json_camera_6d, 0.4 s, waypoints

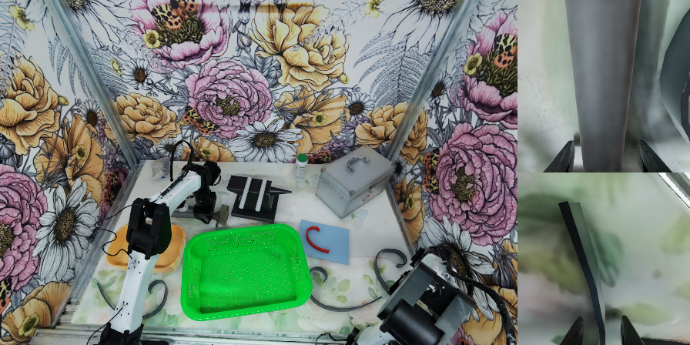R 429 391 807, 0 68 73, -82 42 -39, 31. L -199 169 1022, 0 69 72, 6 -72 69, 53. Camera 877, -1 -68 -73
{"right": {"position": [0.429, 0.391, 0.807], "rotation": [0.577, 0.595, -0.559, -0.817, 0.423, -0.392], "gripper": 0.031}, "left": {"position": [-0.199, 0.169, 1.022], "rotation": [-0.998, -0.041, 0.042, 0.059, -0.721, 0.691], "gripper": 0.053}}

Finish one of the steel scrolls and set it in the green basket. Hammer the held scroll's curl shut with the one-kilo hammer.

{"right": {"position": [0.428, 0.390, 0.808], "rotation": [0.578, 0.597, -0.556, -0.816, 0.424, -0.393], "gripper": 0.000}, "left": {"position": [-0.199, 0.169, 1.022], "rotation": [-0.998, -0.043, 0.044, 0.062, -0.721, 0.690], "gripper": 0.013}}
